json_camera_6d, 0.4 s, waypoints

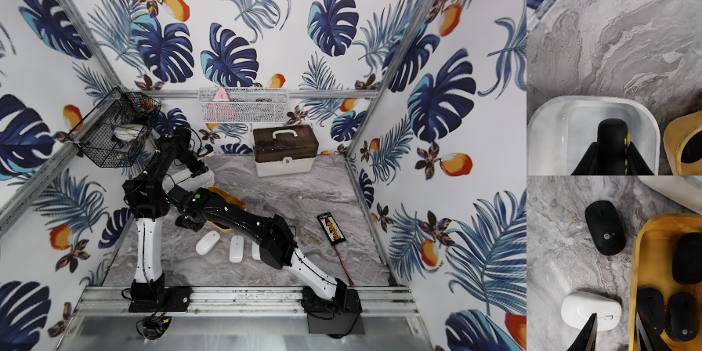R -258 177 718, -30 40 87, 47 -73 50, 35. L -306 -29 904, 27 40 88, 65 60 -47, 28. Camera 796, 0 -63 -78
{"right": {"position": [-0.258, 0.177, 0.718], "rotation": [-0.828, -0.560, -0.031, 0.474, -0.728, 0.496], "gripper": 0.035}, "left": {"position": [-0.306, -0.029, 0.904], "rotation": [0.715, -0.692, 0.099, 0.646, 0.599, -0.474], "gripper": 0.028}}

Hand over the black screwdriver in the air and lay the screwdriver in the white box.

{"right": {"position": [-0.235, 0.178, 0.740], "rotation": [-0.852, -0.521, 0.045, 0.486, -0.758, 0.434], "gripper": 0.035}, "left": {"position": [-0.316, -0.020, 0.915], "rotation": [0.758, -0.644, 0.103, 0.605, 0.635, -0.480], "gripper": 0.000}}
